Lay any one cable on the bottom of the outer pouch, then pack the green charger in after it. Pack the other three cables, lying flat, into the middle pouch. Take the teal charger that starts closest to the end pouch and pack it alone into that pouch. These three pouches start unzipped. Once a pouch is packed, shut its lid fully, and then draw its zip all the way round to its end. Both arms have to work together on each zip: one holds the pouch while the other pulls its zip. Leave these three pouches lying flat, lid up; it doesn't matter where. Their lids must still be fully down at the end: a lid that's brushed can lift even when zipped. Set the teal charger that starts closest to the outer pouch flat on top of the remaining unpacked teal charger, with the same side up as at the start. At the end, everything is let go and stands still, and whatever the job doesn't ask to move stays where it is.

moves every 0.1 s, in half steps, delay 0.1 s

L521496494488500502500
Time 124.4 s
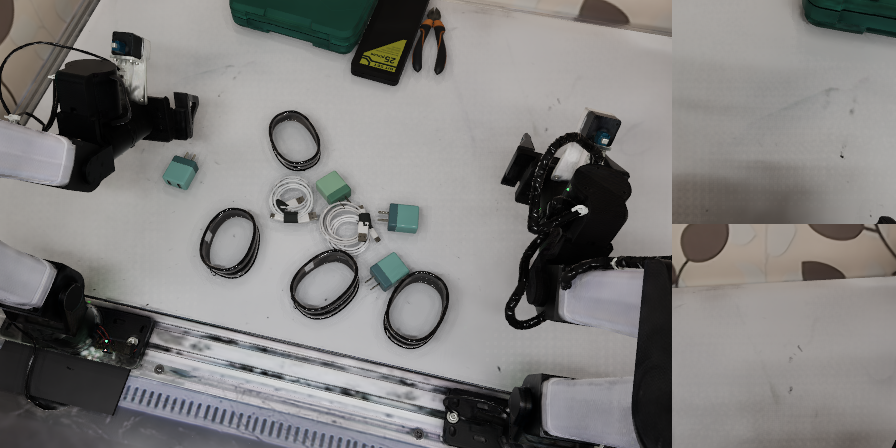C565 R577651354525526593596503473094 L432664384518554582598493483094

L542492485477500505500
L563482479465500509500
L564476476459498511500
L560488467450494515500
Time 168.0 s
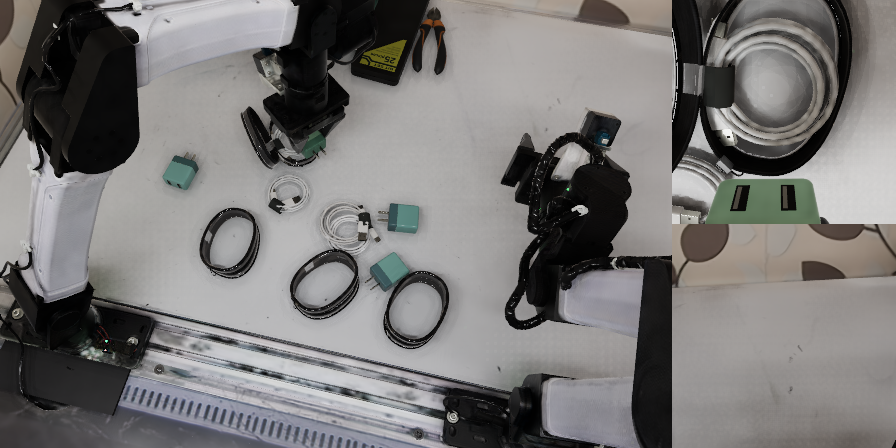C565 R577651354525526593596503473094 L488663363497600498580504560038

L488454521503508495490
L488456523503506493490
L489464517503506495490
L492470510501506496490
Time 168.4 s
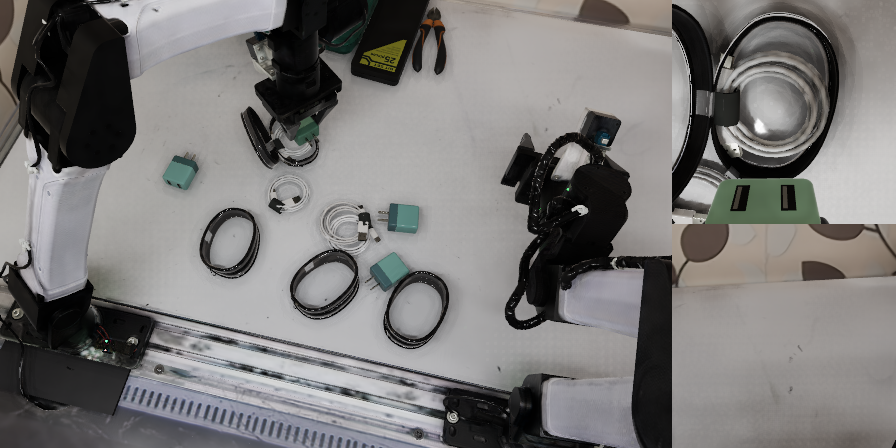C565 R577651354525526593596503473094 L485660367498600498581503559038

L496472509501506496490
L498470511503506495490
L496474511501506496490
L497478507502506498490
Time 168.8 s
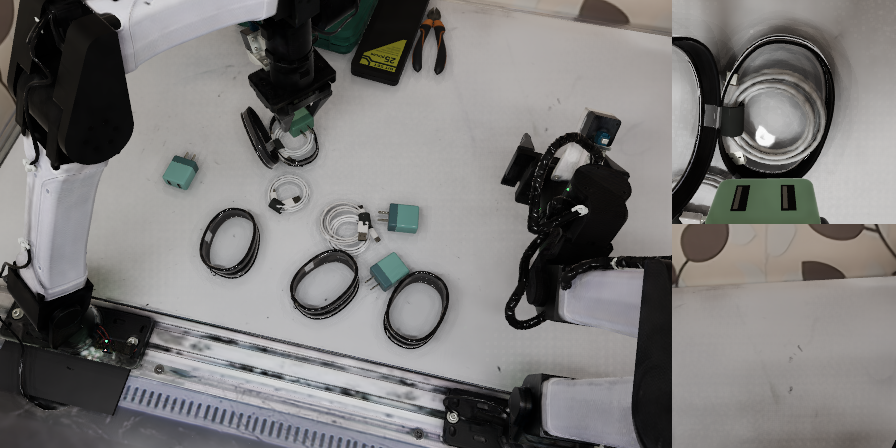C565 R577651354525526593596503473094 L484658369498600499581502558038

L501482504
L502486500
L504490499
L504490499
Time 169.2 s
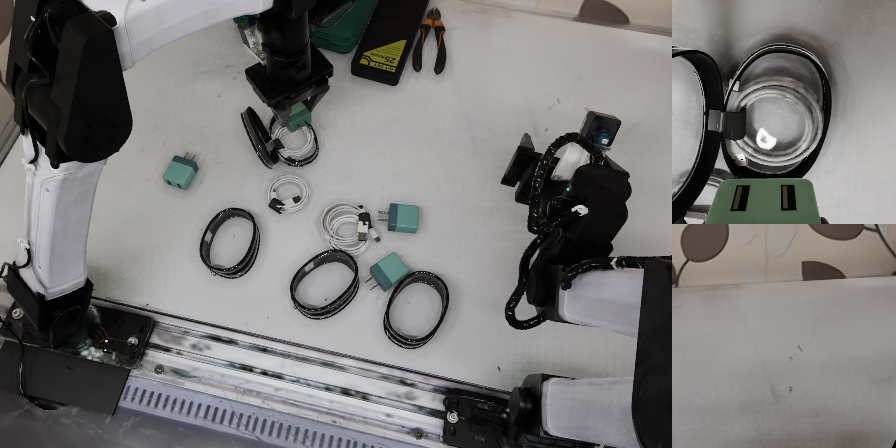C565 R577651354525526593596503473094 L483657369498600499582502558038

L504490499
L504490499
L504492499
L504492499
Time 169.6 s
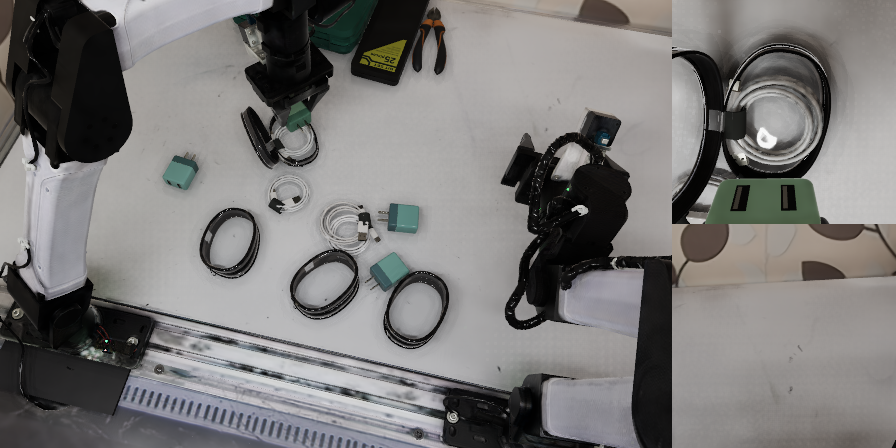C565 R577651354525526593596503473094 L483656369498600499582502556038

L504494499
L504494499
L502496500
L502496500
L502496500
L502496500
L500496500
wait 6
L495516505500512498490
L490534510500524498490
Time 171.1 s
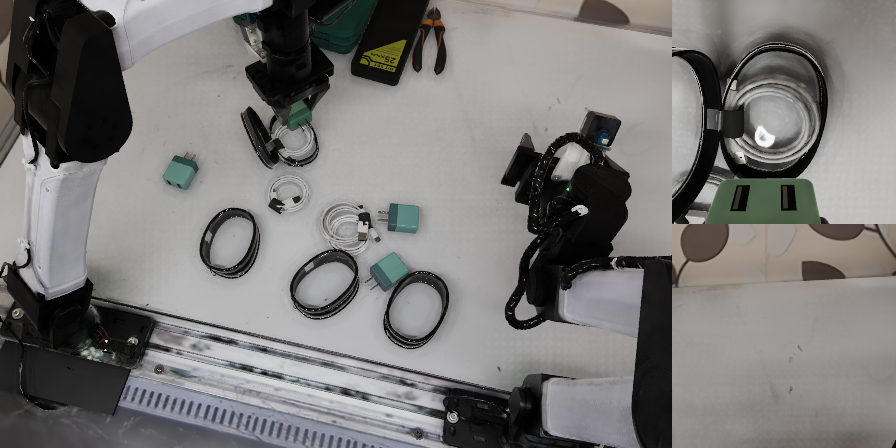C565 R577651354525526593596503473094 L484656369499600499583502555038

L490554510500530498490
L491558516502530498490
L496552519503526495490
L502540518505520495490
